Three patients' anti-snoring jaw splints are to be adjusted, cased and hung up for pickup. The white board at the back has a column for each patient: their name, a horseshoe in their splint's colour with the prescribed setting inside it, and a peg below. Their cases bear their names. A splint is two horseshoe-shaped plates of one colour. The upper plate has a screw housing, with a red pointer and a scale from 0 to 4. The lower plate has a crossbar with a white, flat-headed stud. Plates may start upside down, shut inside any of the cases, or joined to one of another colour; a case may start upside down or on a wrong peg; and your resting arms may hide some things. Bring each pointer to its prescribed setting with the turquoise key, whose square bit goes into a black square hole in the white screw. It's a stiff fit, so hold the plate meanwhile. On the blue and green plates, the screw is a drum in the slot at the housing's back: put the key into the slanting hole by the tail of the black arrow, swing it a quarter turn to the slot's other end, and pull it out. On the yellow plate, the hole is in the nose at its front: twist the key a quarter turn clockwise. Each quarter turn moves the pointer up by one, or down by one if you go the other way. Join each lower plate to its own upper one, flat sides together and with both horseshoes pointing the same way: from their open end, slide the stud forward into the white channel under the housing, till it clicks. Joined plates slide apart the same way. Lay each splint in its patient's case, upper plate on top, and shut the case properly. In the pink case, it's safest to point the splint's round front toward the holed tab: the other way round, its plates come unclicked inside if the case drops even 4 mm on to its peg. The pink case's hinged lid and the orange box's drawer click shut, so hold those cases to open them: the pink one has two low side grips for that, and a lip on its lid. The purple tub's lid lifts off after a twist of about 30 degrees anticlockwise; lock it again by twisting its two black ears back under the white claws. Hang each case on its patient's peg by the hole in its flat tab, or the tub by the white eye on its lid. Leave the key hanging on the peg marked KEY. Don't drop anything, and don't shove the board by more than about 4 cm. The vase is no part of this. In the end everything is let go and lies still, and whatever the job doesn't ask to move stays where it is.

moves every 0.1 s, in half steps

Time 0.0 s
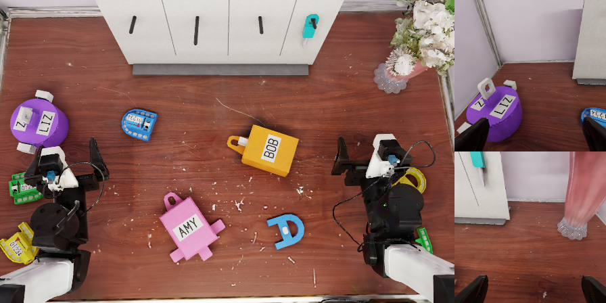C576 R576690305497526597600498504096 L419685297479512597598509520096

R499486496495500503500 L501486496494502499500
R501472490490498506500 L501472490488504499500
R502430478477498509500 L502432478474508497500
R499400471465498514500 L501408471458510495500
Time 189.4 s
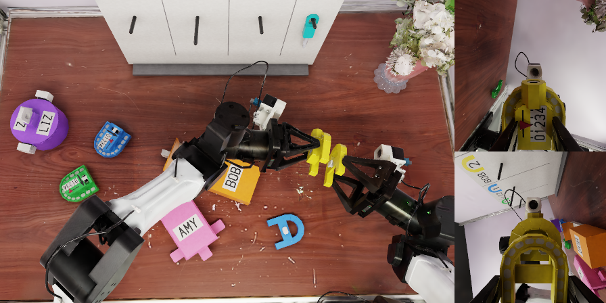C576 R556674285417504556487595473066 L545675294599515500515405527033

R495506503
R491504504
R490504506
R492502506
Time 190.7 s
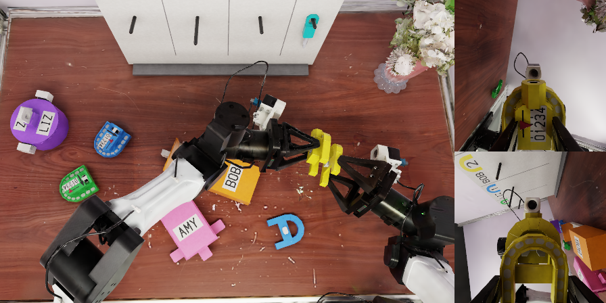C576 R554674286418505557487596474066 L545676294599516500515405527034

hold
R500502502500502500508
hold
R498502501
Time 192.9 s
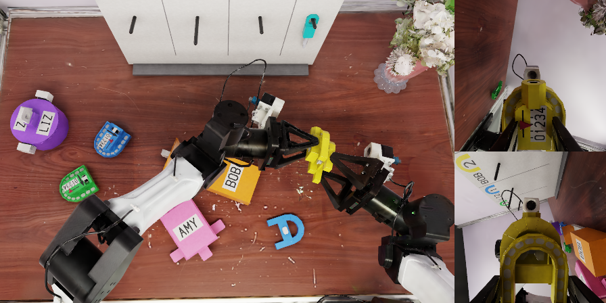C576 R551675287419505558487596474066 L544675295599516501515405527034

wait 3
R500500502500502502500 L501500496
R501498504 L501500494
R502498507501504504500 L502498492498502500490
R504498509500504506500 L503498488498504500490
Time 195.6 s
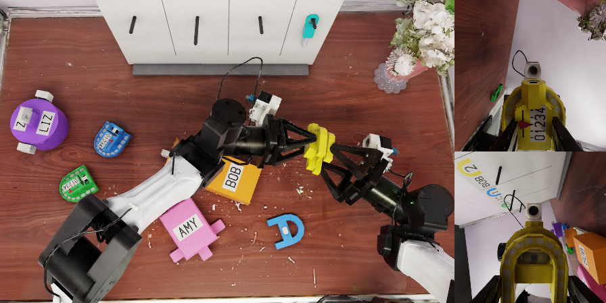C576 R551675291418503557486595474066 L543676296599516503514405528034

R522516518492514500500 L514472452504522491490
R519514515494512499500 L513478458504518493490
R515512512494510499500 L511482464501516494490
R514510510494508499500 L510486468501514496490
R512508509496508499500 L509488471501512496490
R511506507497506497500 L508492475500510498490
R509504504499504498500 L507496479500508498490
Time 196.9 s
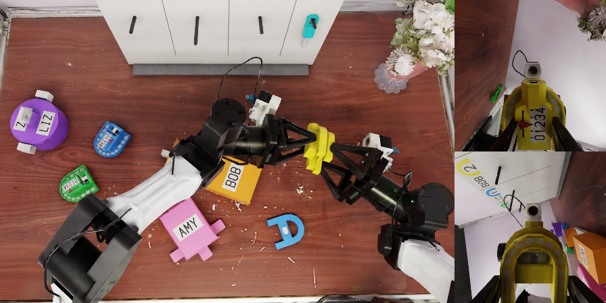C576 R551675292418504557486595474066 L543676297599516504514405528034

R506502501 L506500483500506500490
R506502501 L506500483
R506502501 L506500485
R505502503 L503498486
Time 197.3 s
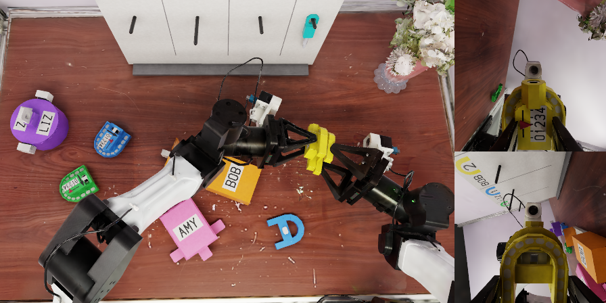C576 R551675291417504556487596474066 L543676296599516503515405528034

R503502503 L503498486
R503502503 L503498488
R503502503 L503498488
R502500500 L503498488
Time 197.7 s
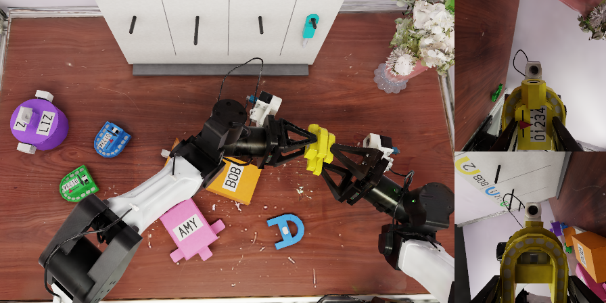C576 R551675291417504556487596474066 L543676296599516503515405528034

R499498496499502498500 L502498490
R495496488497502495500 L502498492
R490492481498500493500 L501500494
R487492478500498492500 L501500496
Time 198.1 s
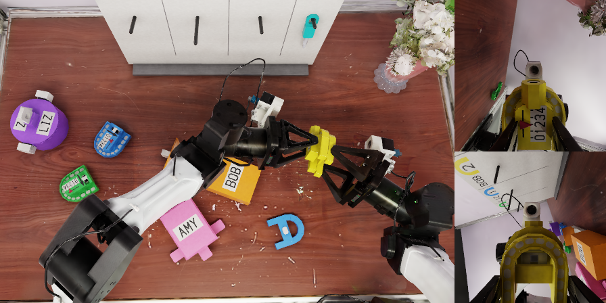C576 R551674290418507557489595472066 L544675295599515501514405527034

R489496479500498494500
R493502488499500496500 L500506500
R496504493 L500506498498498501490
R498506500502500499500 L501504494498500501490
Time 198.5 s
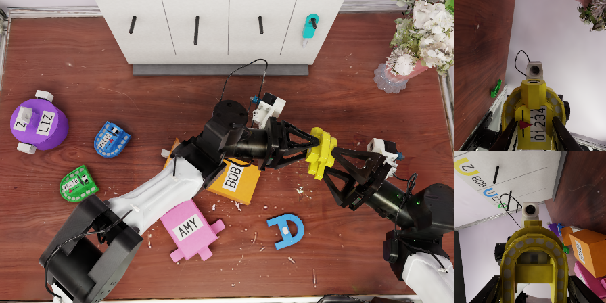C576 R551673289419509558490595471067 L544675294599514500514405526034

R502506507502502500500 L502502490498502501490
R503508511503504503500 L503500488
R503508513503506505500 L504498484498506500490
R503504513504508507500 L504496483498506500490
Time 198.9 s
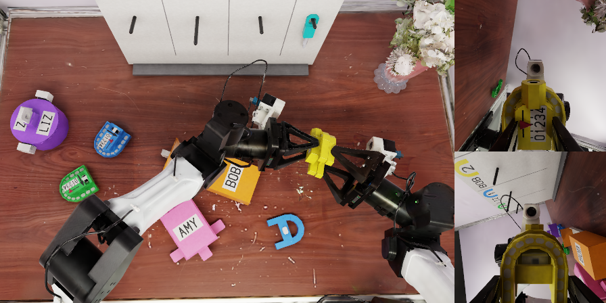C576 R552675290419508558489595472066 L544675294599516500515405528033

R503504511503510511500 L505492481499508498490
R505502512503510511500 L505492479499508498490
R501496504505506514500 L502492484499506498490
R506492510506510510500 L504492476499510498490
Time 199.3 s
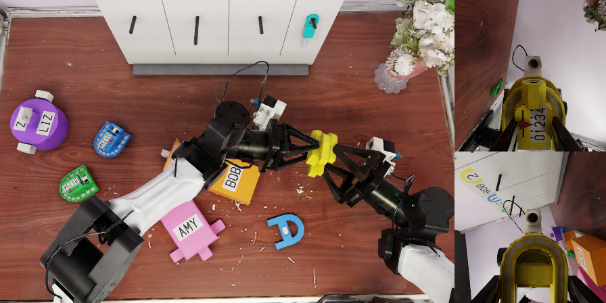C576 R552676291421505561485595473066 L544676293599516499516405528033

R511490515505512505500 L506494468497514497490
R517486523506514501500 L507496458495518497490
R521484530505516497500 L507500450492522498490
R525486533505518495500 L508496446493524496490
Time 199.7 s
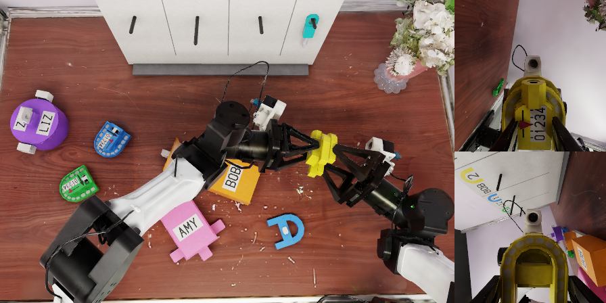C576 R552676291421504561484595473066 L544676293599516499516405528033

R526488536503518495500 L509492442493524496490
R526496536500518494500 L510482443496524493490
R526502536495518495500 L510470445501526490490
R525508533493518494500 L512460445503526488490
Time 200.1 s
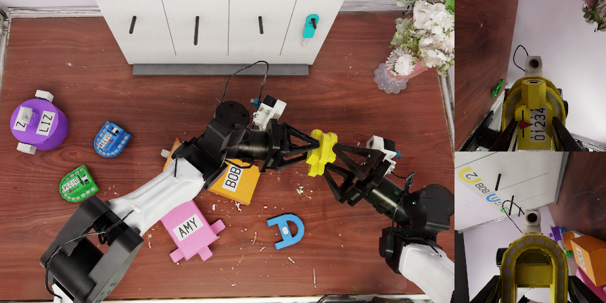C576 R552676292420506560487595472066 L544676293599516499516405528033

R523516531491516496500 L512450445506526485490
R518514525492514498500 L509456457505522487490
R513512520494510499500 L506462467505516489490
R509508515496506501500 L504470474504512491490
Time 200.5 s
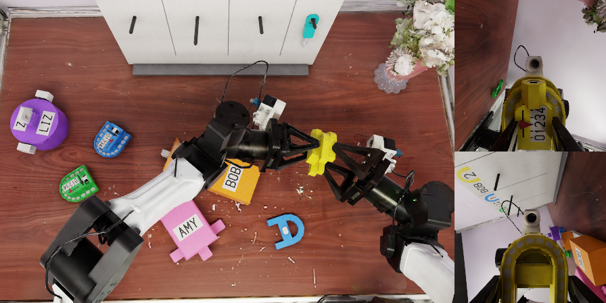C576 R552676292420507560488595472066 L544676294599516500516405528033

R505506512498504501500 L503476482504510493490
R502502509500502502500 L501480488503506495490
R500502506501500502500 L500484492501504494490
R499500504 L500486494
R497498503501498502500 L498490500501502496490
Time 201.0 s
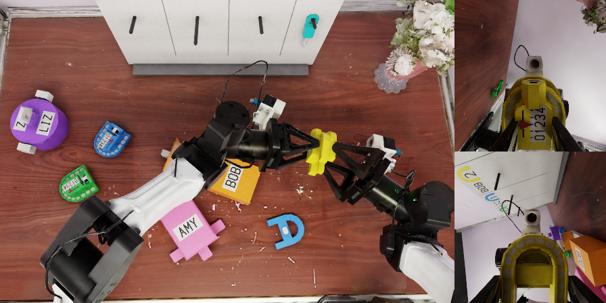C576 R552676292420507560488595473066 L544676294599516500516405528033

R496496499501496502500 L497494503500500498490
R492494498503496505500 L496498507500498498490
R492494498503494503500 L496498507
R493494496503494503500 L496498507
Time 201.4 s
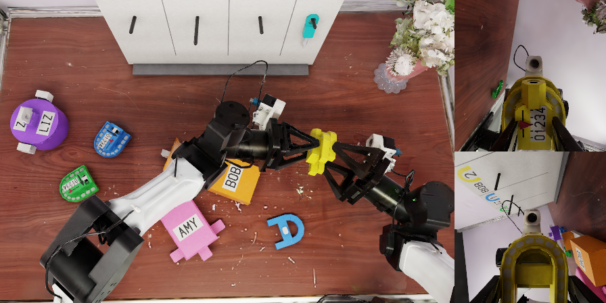C576 R552676292420506559487595473066 L544676294599516500516405528033

R493494496503496503500 L496498507
R493494496503496503500 L496498507
R493494496503496503500 L496498507
R493496496 L497498505
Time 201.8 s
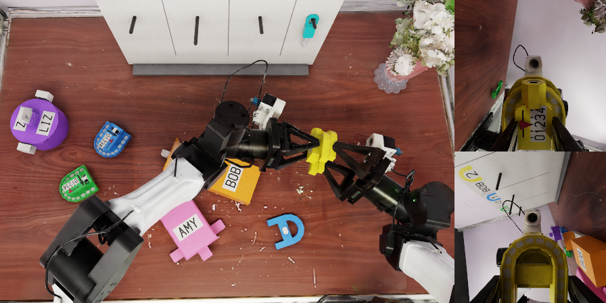C576 R552675293420505559487596474066 L544675294599516501515405527033

R493496496 L495500505
R495498495 L495502505
R497500495 L497502503
R495500495 L497504503
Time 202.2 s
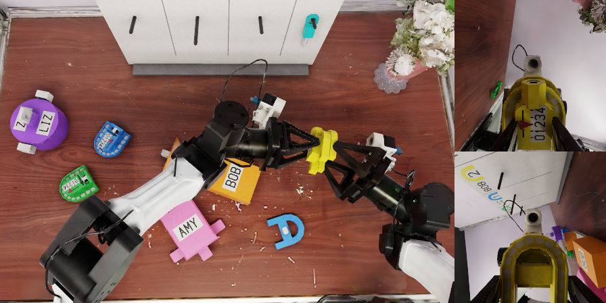C576 R552675293420504559486596474066 L544675294599515501514405527033

R495502495 L497504503
R497502495 L497504503
R497502495 L497504503
R497502497 L497504503
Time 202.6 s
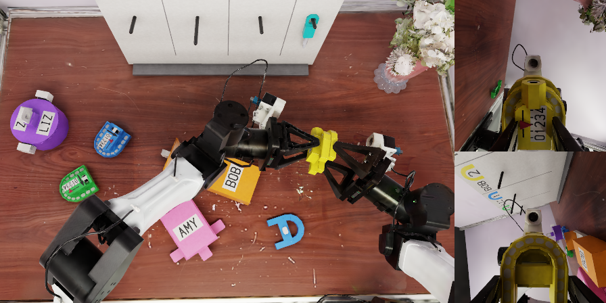C576 R552675292420504559486596474066 L544675294599515500514405527033

R497502497 L497504503
L497504503
R499502498498498500524 L499504504
R499502498498498500524 L499504504
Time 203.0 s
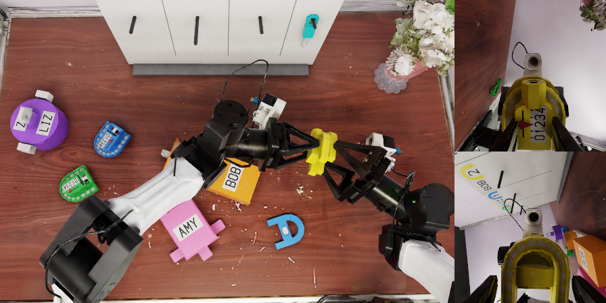C576 R552675292419504559486596475082 L544675293599514498514405528033

R500502500498500500514 L498506508500494502490
L499506510501492502490
L499504512501492502490
L499502512501492502490
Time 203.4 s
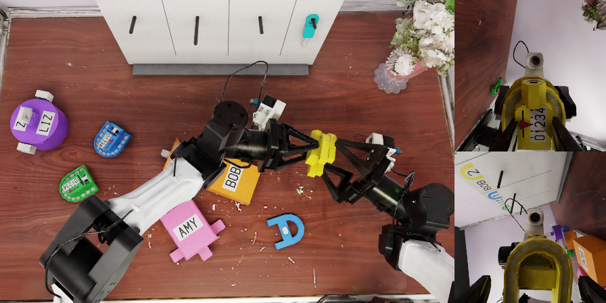C576 R552675292419504559486596474089 L544675293599515498515405528033

L499500510502494500490
L500500508
R510498492 L500498506
R520496485
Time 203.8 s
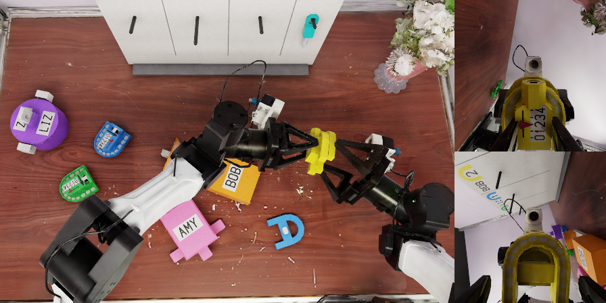C576 R552675292419504559486595473089 L544676294599516501515405529033

R541496469
R555502456
R546504456 L488498497496494507490
R529506460498492500500 L474498496488486514490
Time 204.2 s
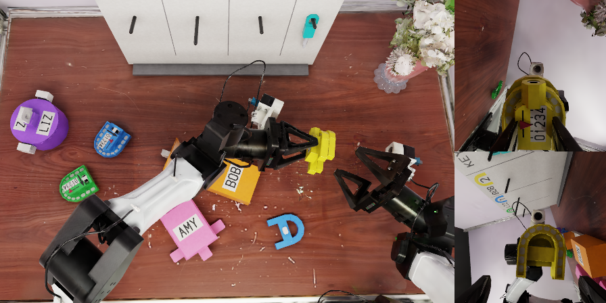C576 R561674288422504562485596476089 L543677294598517502516406530034

R509506471498490501500 L436500486470466536490
R499510479498490501500 L402486479458450553490
R497508487498494501500 L374474476451438572490
R499508489 L358482474448432584490
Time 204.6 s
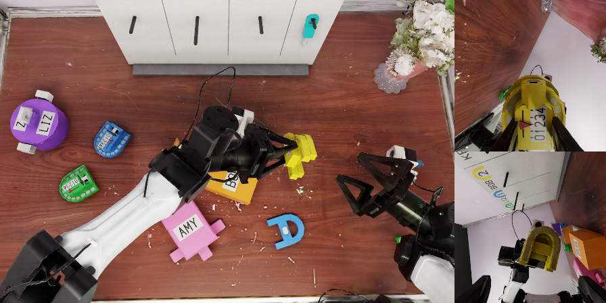C576 R562674286420504559486596475089 L531673291589542518528418550034

R502508492 L344516471443430601490
R501508494 L333542466440428613490
R501506496 L326562470444434624490
R500504498 L314570475446438631490
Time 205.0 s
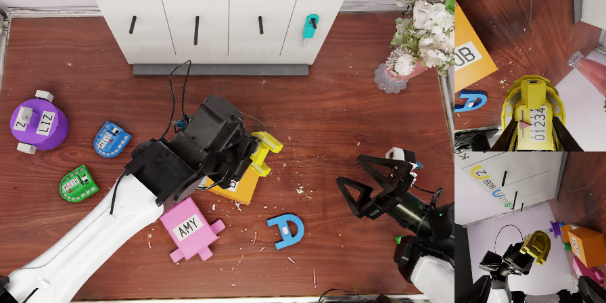C576 R562674285419504559486595474089 L513671292553580529538447576033

L312590491451448636490
L307604496452456640490
L328598487459468620490
L353578479469478597490
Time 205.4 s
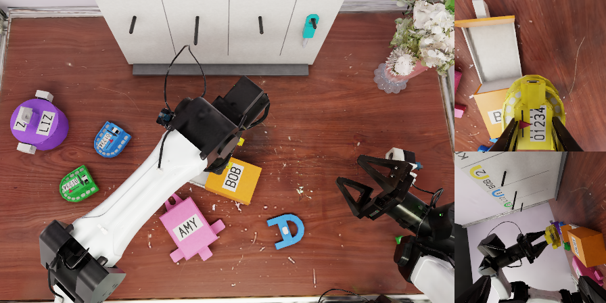C576 R562675285419504559486596474089 L496686296497598518542485590033

L387546473479486565490
L421520478488490540490
L447504482492494525490
L457502483493494519490
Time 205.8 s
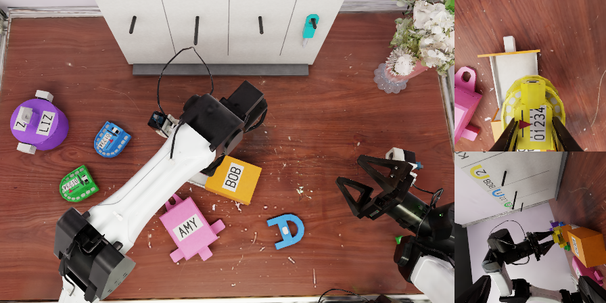C576 R562675285419504559486596474089 L489690295482597515540494591033

L459502481491496518490
L462502480492496516490
L464502480492496516490
L464502480490496516490
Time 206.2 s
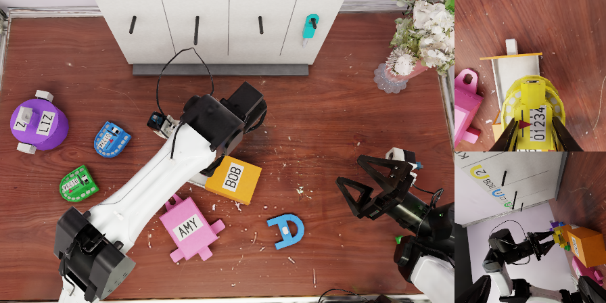C576 R562675285419504559486596474089 L487690295480597514540495591033

L468498481492496515490
L475498485493496511490
L484500490494498507490
L492500492
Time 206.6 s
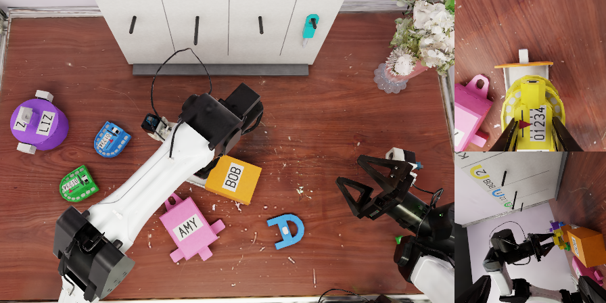C576 R562675285419504559486596474089 L484690293474596511539500592033

L497502497
hold
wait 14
L502500499
L501502496500496498490
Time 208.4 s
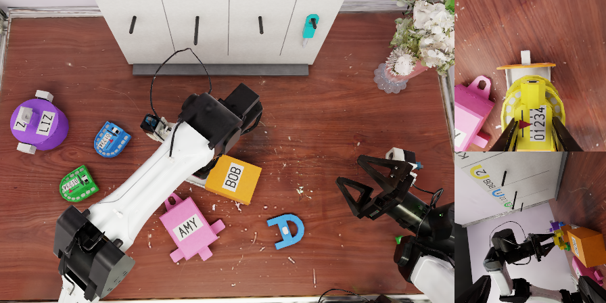C576 R562675285419504559486596474089 L484690293474596510538500592033

L500504494499494498490
L498506491496492499490
L495508488496492499490
L495508488496492499490
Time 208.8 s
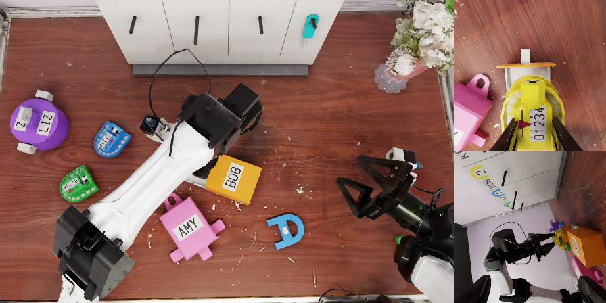C576 R562675285419504559486596474089 L484691293474596510536500593033

L495508488496494499490
L498502491
L498500491
L498500491
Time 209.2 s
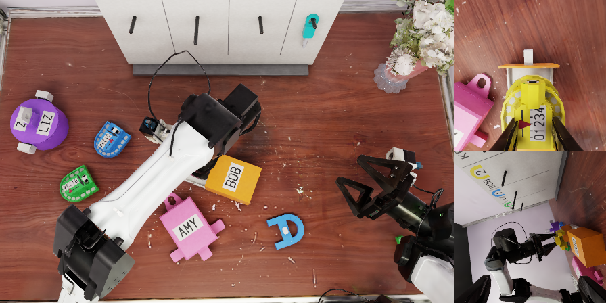C576 R562675285419504559486596474089 L483691293474596509535501594033

L498500491
L500496494
L500492498
L500492498
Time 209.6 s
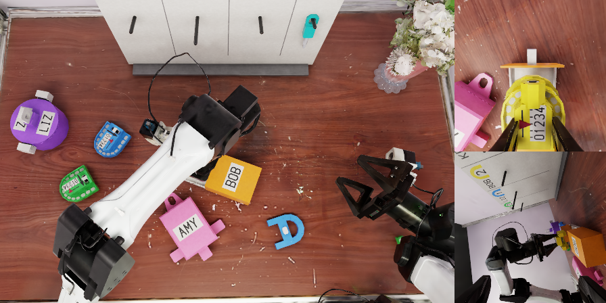C576 R562675285419504559486596474089 L483692292474596507534502594033

L500492500
L500492500
L500492500
L500492500
L500492500
L500492500
L500494500
L498496500
hold
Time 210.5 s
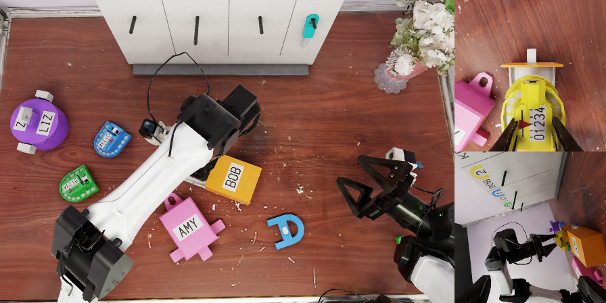C576 R562675285419504559486596474089 L483691292475596508534501594033

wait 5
L499502498
L499504498
L497508497
L498512500
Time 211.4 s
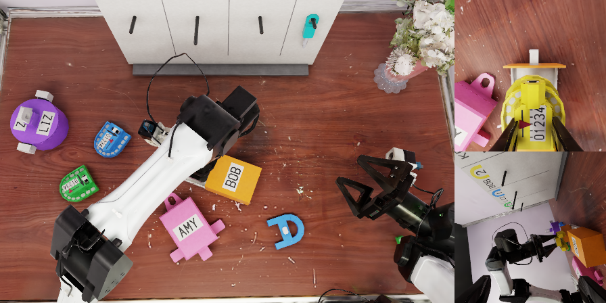C576 R562675285419504559486596474089 L483692291474596507534502594033

L500520502
L502524507
L504522507
L508520510505500497490
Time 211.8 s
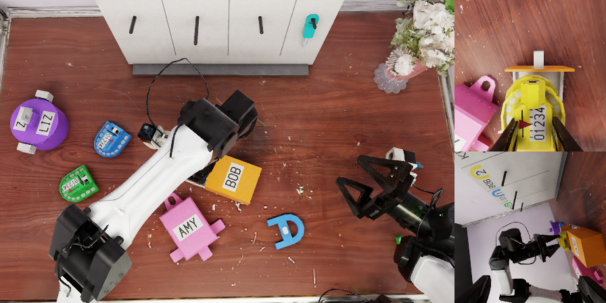C576 R562675285419504559486596474089 L482695290473596506534503594033

L508518510505500497490
L508520508505500497490
L506520508
L506518508
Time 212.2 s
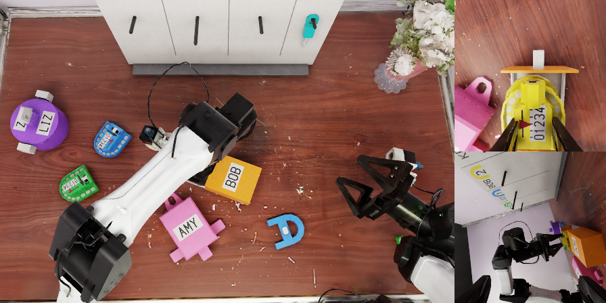C576 R562675285419504559486596474089 L482698290474596506534503594033

L506512508
L508506508505500497490
L506504508
L506502508
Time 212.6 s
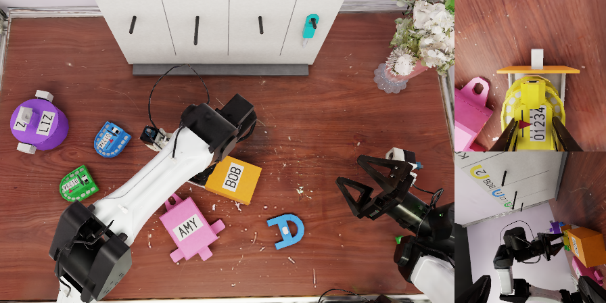C576 R562675285419504559486596474089 L482699291474596507534502594033

L505502505
L505502505
L503500505
L503500503
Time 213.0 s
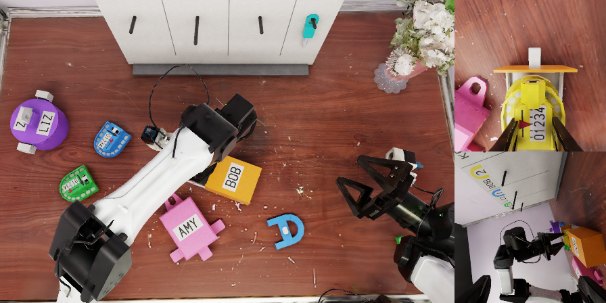C576 R562675285419504559486596474089 L483699291475596508534501594033

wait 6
L500502502
hold
L500506502
L500508502
L500516502
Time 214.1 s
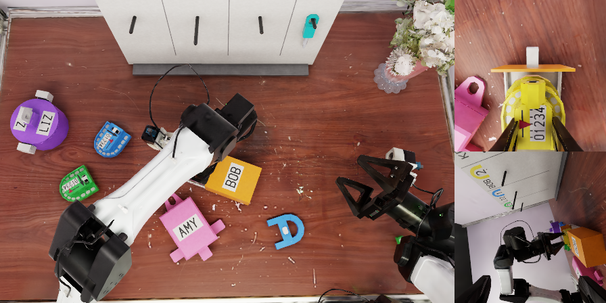C576 R562675285419504559486596474089 L483700292475597508534500594033

L500520500
L500518500
L500520502
L500522502
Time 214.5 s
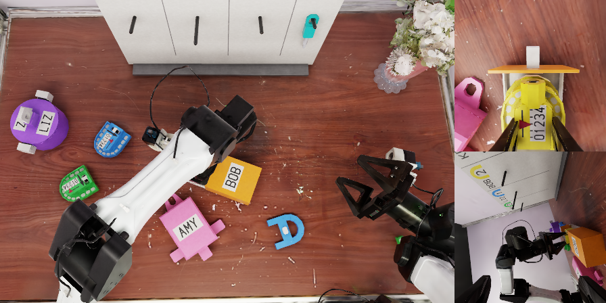C576 R562675285419504559486596474089 L483701292475597508534500594033

L500524500
L500522500
L500520502
L500516502
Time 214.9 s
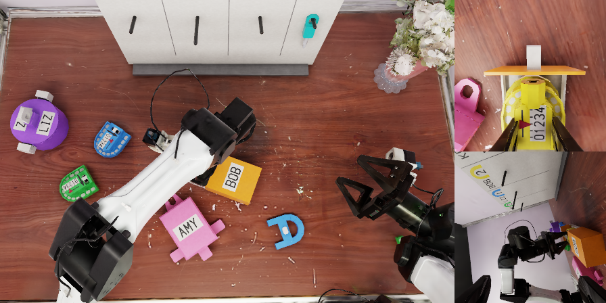C576 R562675285419504559486596474089 L483704291476597509533500594033

L500512502
L500512500
L498512500
L498512500
L498512500
L498510500
L498510500
L496510499
L499510498
L499510498
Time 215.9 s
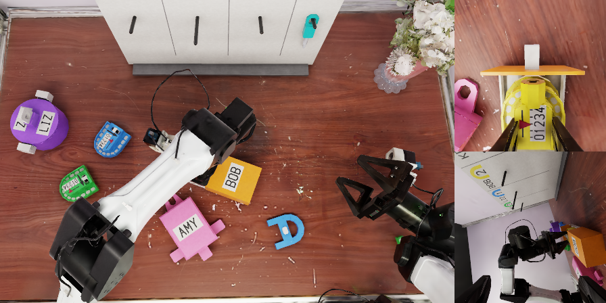C576 R562675285419504559486596474089 L483704292475597509534500594033

L499508498
L498504500
hold
hold
R490504498506498491506 L500500500500500500514
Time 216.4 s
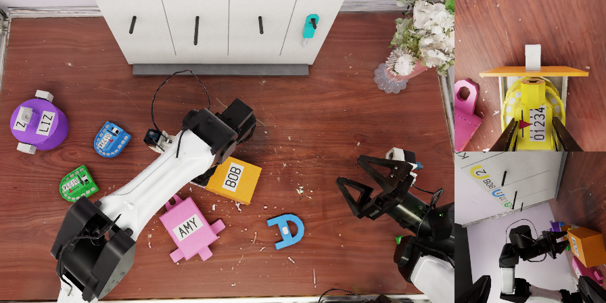C576 R562675285419504559486596474091 L483705292475596508534500594033

R482510497515496483506 L500500500500500500513
R459522492535492459500 L500500500500500500512
R437530488553486439500
R425540485568480420500 L502488499
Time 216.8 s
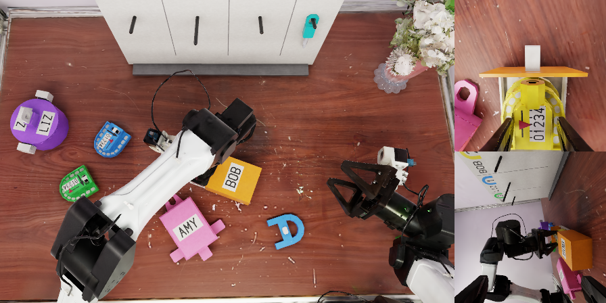C576 R554677283417510555505599490095 L483705292475596509534500594045

R425550487575476410500 L507474498
R432554491576470406500 L512446495
R436552494579464402500 L517420496
R440550493579456402500 L494418500496500491500
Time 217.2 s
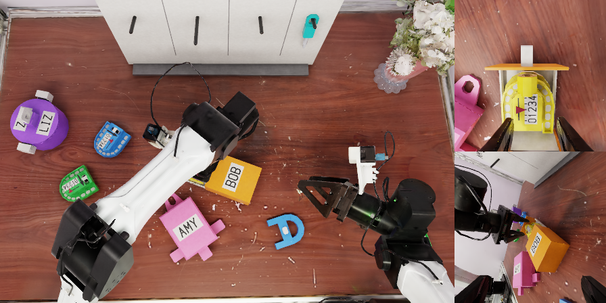C576 R541684280416529546545585528095 L484698293476597510533498594045

R442550491578450404500 L468430498489500487500
R447548491575442408500 L421458503481502477500
R449550489572436411500 L390464519481502462500
R451550490569432416500 L401480522488504458490
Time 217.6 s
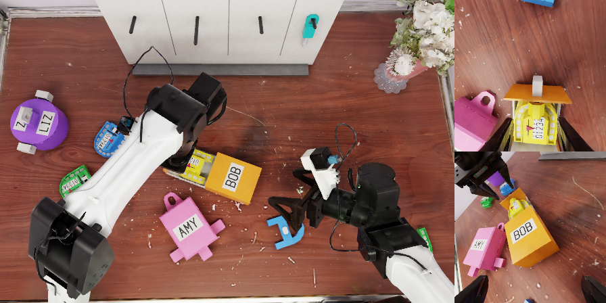C576 R530690278421550535558543569095 L469695295482598499529506596043

R452548488566428420500 L438496523496510458490
R456546493554438435500 L492508515503514466494
R459544500542448449500 L527508507504516474500
R472536505527468468500 L532492510509512480500
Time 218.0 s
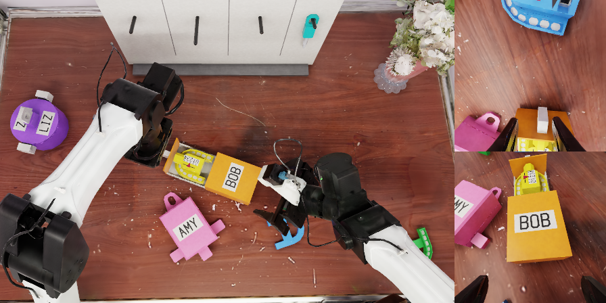C576 R522697276430567525540508591095 L462700296493600496530506595036

R479524509517482482500 L526482511510508484500
R487506509512492493500 L521478507507506487500
R487494511509496498500 L519476505507504487500
R487486511508496502500 L518474503507504489500
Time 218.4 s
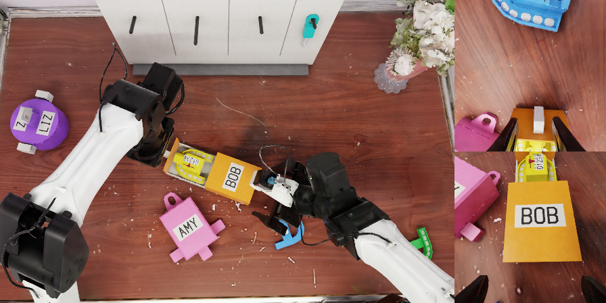C576 R521701276434571524536502593095 L463700297495600497532505595036

R487486509505496503500 L518476503507504489500
R487486509505498503500 L514476502506504491500
R487486509505498505500 L510482501504502493500
R488486507503498505500 L506490500
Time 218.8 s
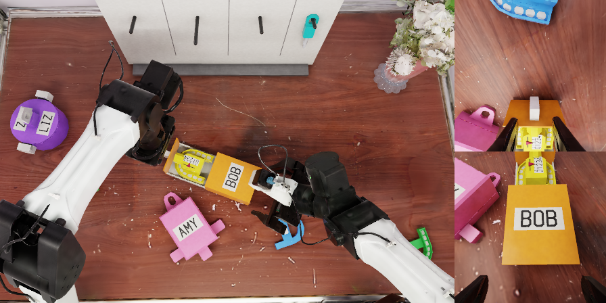C576 R521700277433570525536500593095 L464697298499600500533501594036

R491490504
R494494500
R497498497
R499500496
